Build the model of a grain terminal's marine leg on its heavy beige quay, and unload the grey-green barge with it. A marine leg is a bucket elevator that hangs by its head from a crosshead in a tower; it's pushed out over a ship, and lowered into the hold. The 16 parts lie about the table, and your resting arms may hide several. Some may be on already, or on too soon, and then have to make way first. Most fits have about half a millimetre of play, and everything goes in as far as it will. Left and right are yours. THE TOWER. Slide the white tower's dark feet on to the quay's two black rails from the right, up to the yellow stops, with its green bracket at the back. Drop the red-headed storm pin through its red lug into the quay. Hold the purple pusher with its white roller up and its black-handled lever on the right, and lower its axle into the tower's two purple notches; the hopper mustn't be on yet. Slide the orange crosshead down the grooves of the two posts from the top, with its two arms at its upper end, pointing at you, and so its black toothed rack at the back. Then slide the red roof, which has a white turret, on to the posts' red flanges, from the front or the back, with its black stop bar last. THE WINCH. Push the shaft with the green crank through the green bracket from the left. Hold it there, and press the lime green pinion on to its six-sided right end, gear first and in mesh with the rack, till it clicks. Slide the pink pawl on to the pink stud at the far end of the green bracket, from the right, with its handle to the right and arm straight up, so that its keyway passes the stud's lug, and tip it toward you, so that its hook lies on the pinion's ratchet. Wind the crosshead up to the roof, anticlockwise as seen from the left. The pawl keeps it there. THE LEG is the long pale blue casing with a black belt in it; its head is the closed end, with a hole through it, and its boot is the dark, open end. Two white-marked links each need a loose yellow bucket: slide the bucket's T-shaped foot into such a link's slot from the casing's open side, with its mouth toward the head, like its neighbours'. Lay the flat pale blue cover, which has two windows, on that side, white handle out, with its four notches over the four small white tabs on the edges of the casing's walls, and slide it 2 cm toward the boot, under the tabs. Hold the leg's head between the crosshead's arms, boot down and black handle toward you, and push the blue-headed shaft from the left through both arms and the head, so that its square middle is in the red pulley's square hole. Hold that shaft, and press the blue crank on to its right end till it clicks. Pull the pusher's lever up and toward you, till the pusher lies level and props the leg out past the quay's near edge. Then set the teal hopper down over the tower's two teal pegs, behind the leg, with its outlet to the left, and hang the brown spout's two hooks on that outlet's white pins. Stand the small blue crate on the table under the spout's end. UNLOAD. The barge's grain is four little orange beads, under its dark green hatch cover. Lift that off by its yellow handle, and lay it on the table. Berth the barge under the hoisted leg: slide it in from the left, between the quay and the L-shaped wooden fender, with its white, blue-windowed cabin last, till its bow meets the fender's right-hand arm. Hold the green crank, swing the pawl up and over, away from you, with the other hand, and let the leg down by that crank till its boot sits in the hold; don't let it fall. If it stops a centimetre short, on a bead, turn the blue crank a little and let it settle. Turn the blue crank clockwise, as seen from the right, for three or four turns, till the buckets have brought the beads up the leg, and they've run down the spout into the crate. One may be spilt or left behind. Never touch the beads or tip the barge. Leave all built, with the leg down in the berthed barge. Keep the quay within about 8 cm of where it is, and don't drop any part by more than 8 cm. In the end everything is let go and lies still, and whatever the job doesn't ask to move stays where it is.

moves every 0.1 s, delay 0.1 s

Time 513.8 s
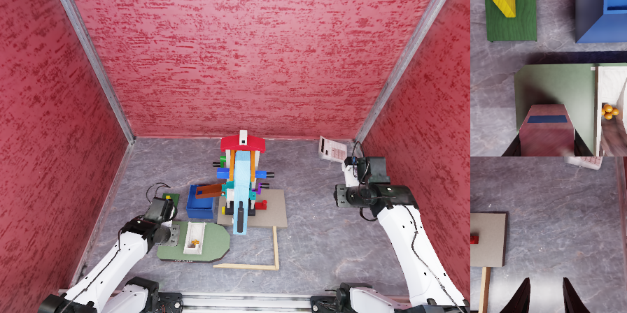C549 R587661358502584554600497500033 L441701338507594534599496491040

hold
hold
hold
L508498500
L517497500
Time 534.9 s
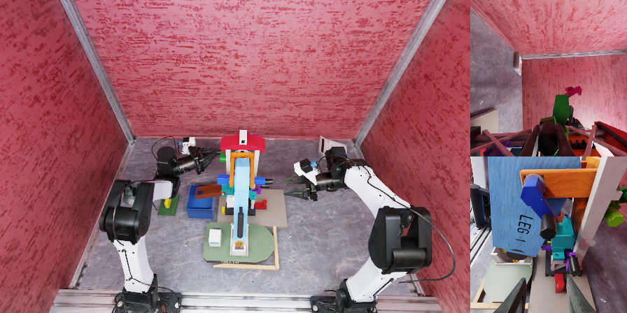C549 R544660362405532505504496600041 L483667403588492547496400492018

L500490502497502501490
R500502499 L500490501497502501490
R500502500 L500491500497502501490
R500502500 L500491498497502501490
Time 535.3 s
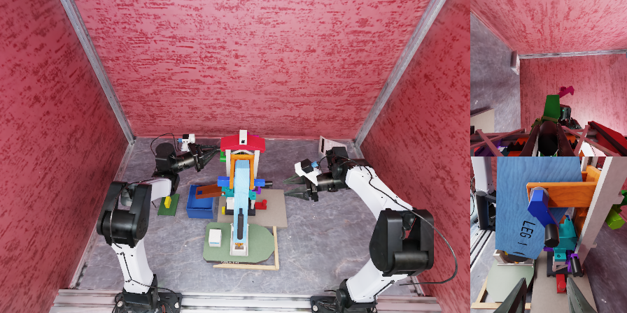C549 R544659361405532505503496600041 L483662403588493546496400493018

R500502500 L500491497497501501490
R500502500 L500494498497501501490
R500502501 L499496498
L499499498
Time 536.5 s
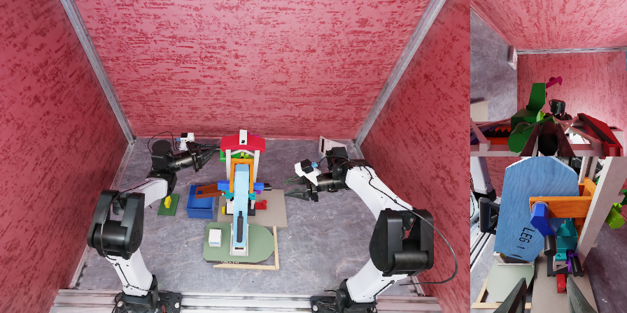C549 R544659361405532504504496600041 L483656398589494545496400495018

L499502501
L499502501
L499502501
L499502501
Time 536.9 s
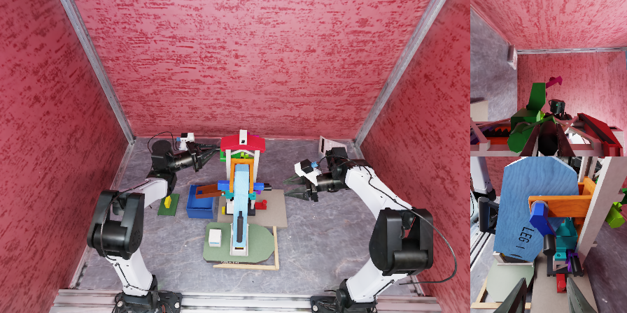C549 R544660361405532504504497600041 L483656398589494545496400495018

L500502501
L500502501
L500502501
L500502501
L500502501
L500502501
L500502501
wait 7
L500500498
L499499495
L499499495
L499498492
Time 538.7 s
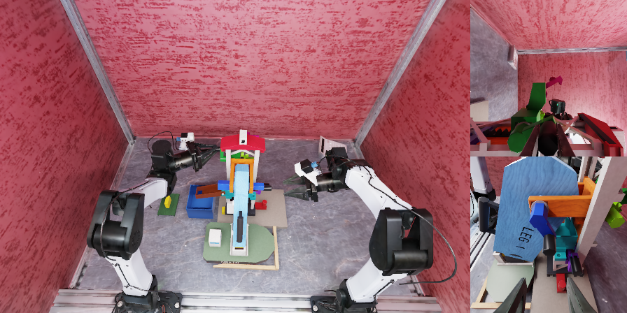C549 R544660361405532504504497600041 L483656398589495545496400495018

L500497490
L500498489
L499498488
L499499488
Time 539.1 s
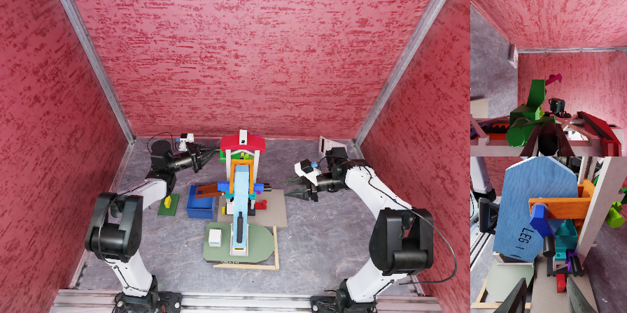C549 R544660361405532504504497600041 L483656396589495545497400496017

L499499490
L499500489
L499501489
L499501490
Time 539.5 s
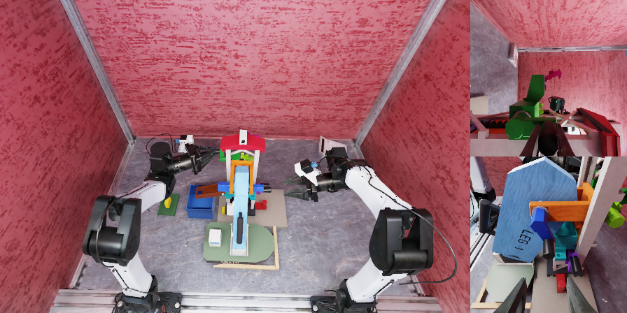C549 R544660361405532504504497600041 L483656394589495545497400496017

L499501490
L499503489
L499502489
L499502492
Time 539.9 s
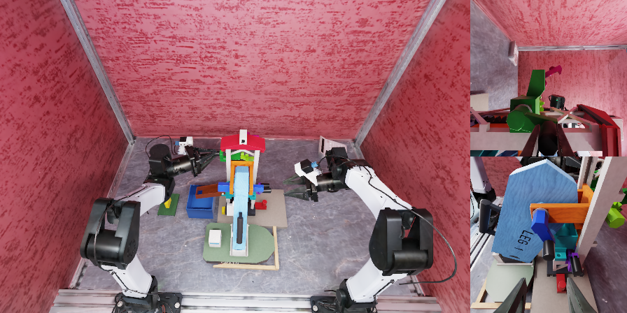C549 R544660361405532504504497600041 L483656392589495545497400497017

L499501495
L499500496
L500500496
L500500496
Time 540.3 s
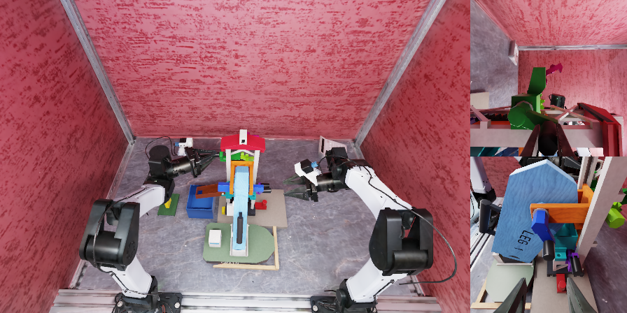C549 R544660361405532504504497600041 L483656391589495544497400497017

L499500497
hold
hold
hold
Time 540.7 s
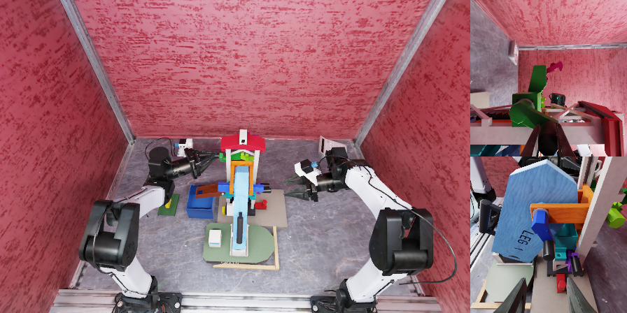C549 R544660361405532504504497600041 L483657390589495544497400496017

hold
R496501500
R493502501
R491504500
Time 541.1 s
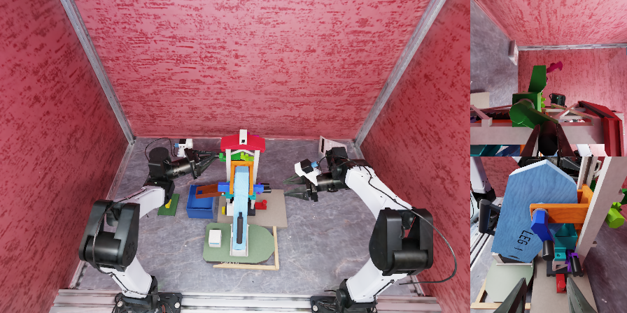C549 R544660361405532505504496600041 L483657390589495545497400495017

R490505499499500499500
R489507497
R489506498
R492505498
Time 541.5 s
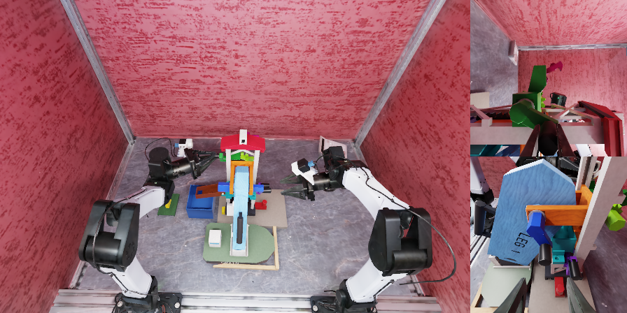C549 R541660362405532504504497600041 L483657390589495545497400495017

R495503498
R498502497
R498502496
R499502495
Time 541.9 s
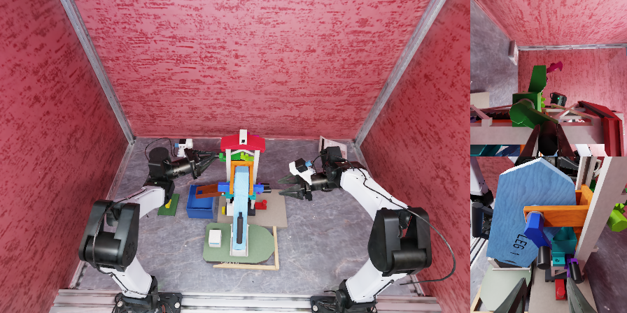C549 R540661363405531504504498600041 L483657390589495545496400496017

R499502495
R499501496
R499499498
hold
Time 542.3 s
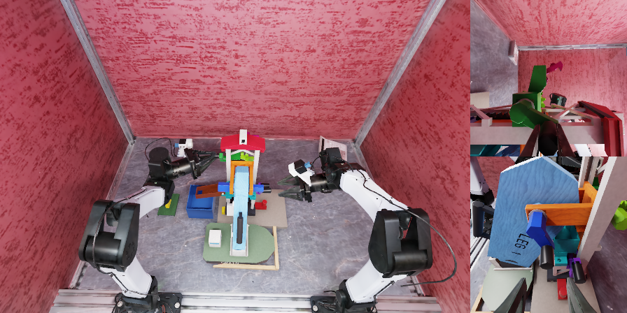C549 R540662362405532504504499600041 L483657390589495545496400496017

hold
hold
hold
hold
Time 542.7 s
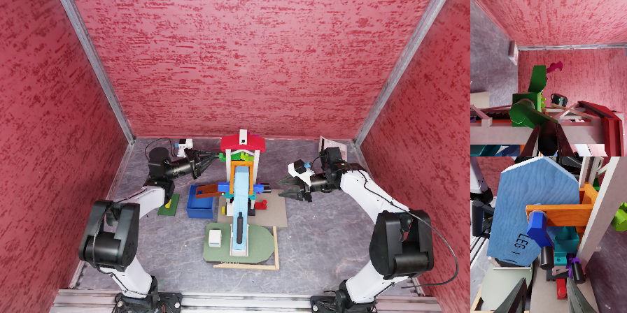C549 R539661362406533505504497600041 L483657390589495545496400496017

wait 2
R492504500
R485506500
R481506500
R483503503
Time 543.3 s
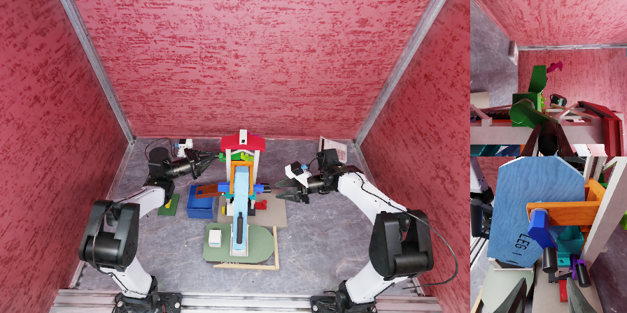C549 R536664360406533503503499600041 L483657390589495545496400496017

R487500507
R490499507502502500500
R491499506
R491500505
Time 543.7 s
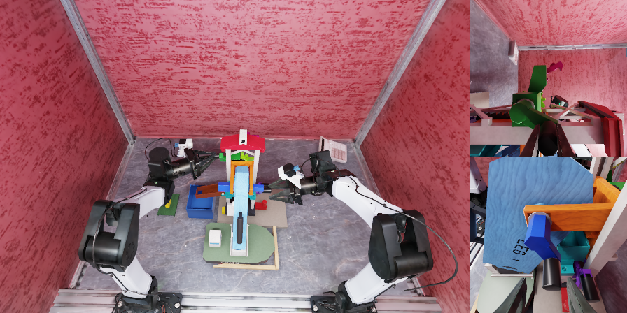C549 R532665361406533503503499600041 L483657390589495545496400496017

R493500504
R493499504
R494499505
R495499504
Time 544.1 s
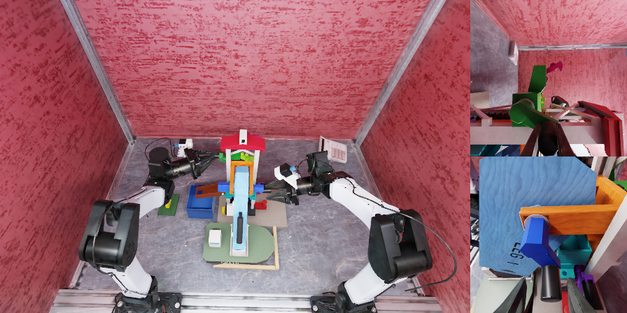C549 R529666361406534503504500600041 L483657390589495545496400496017

R497499504
R499499503
R500498503
R500498502
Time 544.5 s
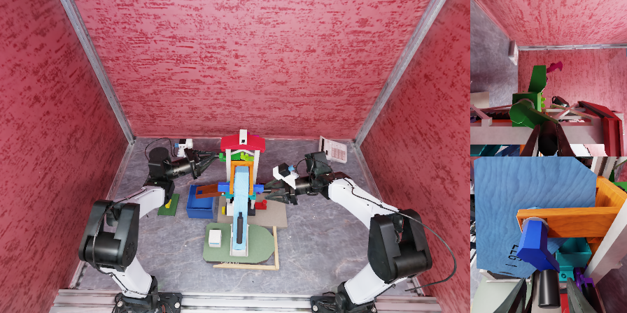C549 R529666361406534504504500600041 L483657390589495545496400496017

R500499502
R500499502
hold
hold
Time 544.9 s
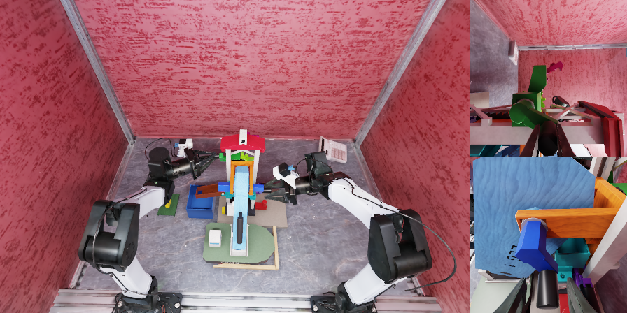C549 R528666362406534504504499600041 L483657390589495545496400496017

hold
hold
R500500500500500501495
R500500500500500501495
R500499500500500500495
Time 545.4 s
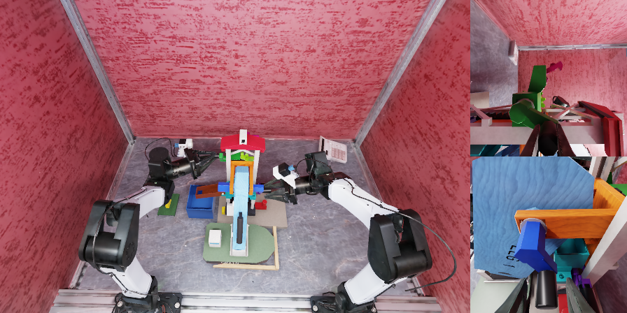C549 R528666362406533505504498600038 L483657390589495545496400496017

R500498500500500500495
R500498500500500500495
R500498500500500500495
R500498500500500500495
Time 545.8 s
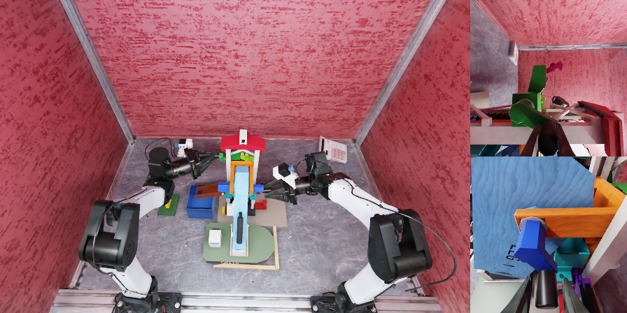C549 R528666362406533505504498600032 L483657390589495545496400496017

R500498500500500500495
R500499500500500500495
R500499500500500500495
R500499501500500500495
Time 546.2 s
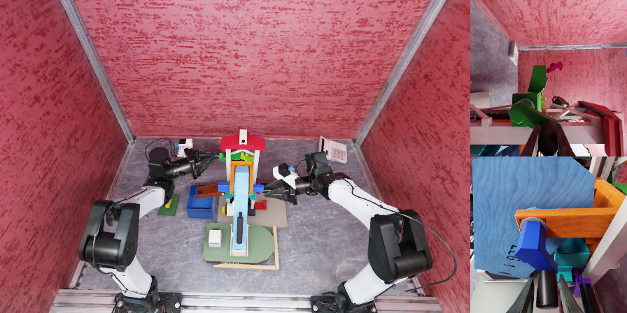C549 R529666362406533505504498600025 L483657390589495545496400496017

R500499501500500500495
R500499501501500500495
R500499501501500500495
R500499501501500501495
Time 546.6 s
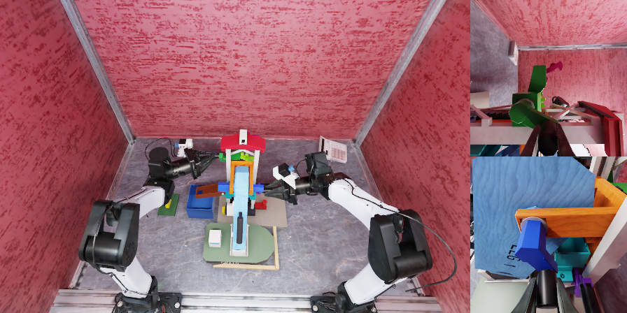C549 R529666362406533505505499600019 L483657390589495545496400496017

R500499501501500501495
R500499501501500500508
hold
hold
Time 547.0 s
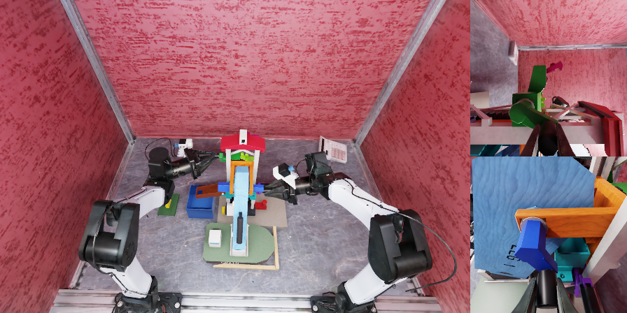C549 R529666362406533505505499600019 L483657390589495545496400496017

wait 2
R500500498
R500501495
R500502493
R500503490
R499504487
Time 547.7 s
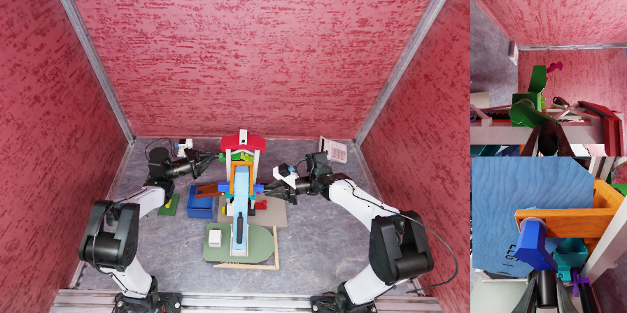C549 R529666362406534506505496600019 L483657390589495545496400496017

R499504486497499501500
R499503485496499501500
R499502484496499501500
R499502484496499501500
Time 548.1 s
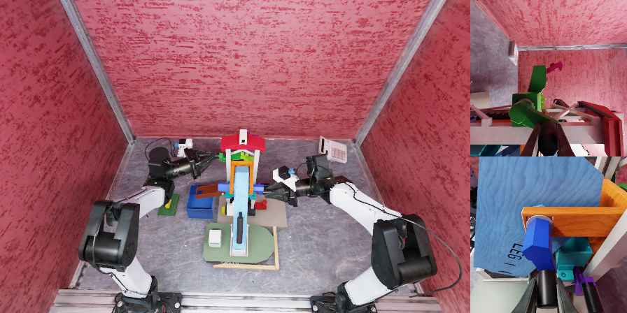C549 R529666360406535507506495600019 L483657390589495545496400496017

R499500483496499501500
R499499484497499502500
R499498485497499502500
R499497486497499502500
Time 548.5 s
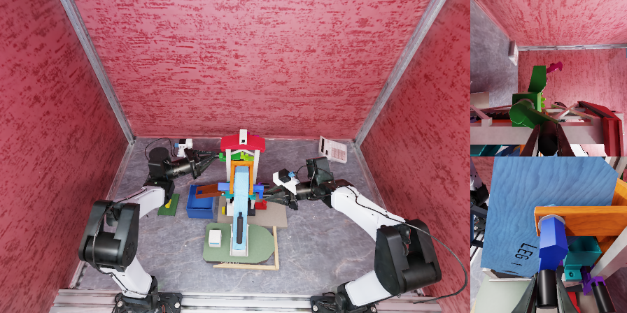C549 R528666357406535507506496600019 L483657390589495545496400496017

R499496487498499501500
R499495488
R500494488
R500493489
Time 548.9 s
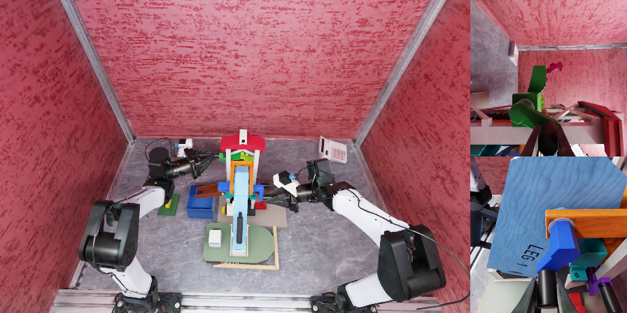C549 R528665354406535506505497600019 L483657390589495545496400496017

R499493490
R499493491
R500492491
R500493493
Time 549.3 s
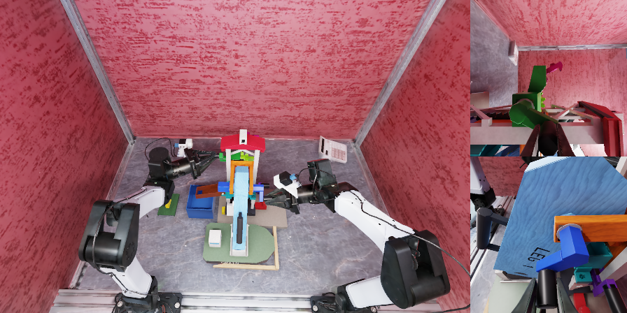C549 R528663352406535506505498600019 L483657390589495545496400496017

R500492494
R500492494
R499492495
R500491495
